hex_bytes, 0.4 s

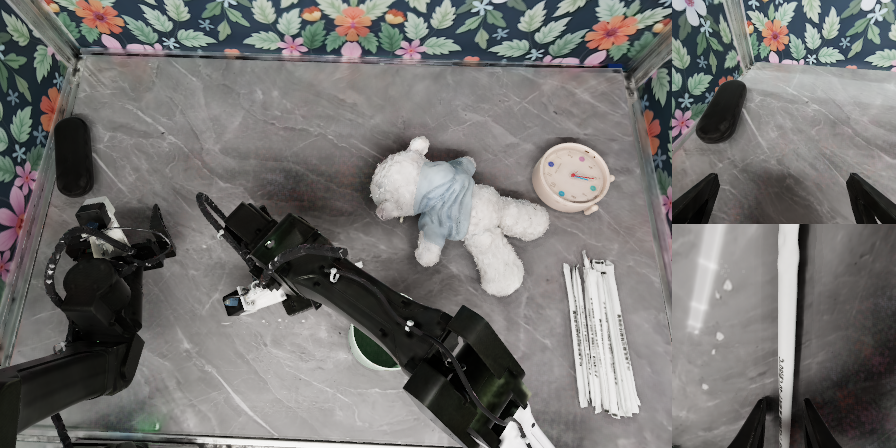R -66 749 128, -2 100 -2, -38 1 92, 28. L -345 672 230, -22 29 93, 97 6 22, 96. Camera 762, -1 95 31, 100 1 0

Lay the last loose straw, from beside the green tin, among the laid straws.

8017EA7918057FA7FBF4F800800800800800800000
